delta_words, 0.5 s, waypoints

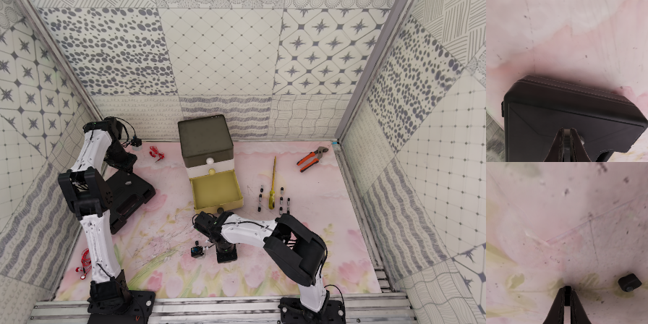R -49 889 257, 0 100 -1, -17 1 99, 8. L -464 809 568, 1 100 2, 94 0 -33, 8. Camera 908, 1 79 61, 100 -1 0

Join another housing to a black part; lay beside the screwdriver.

R left 17 up 99 away 61 tipnear 4 cw 19 tipleft 38 close 8 L right 98 up 81 near 44 tipaway 34 tipright 18 close 8
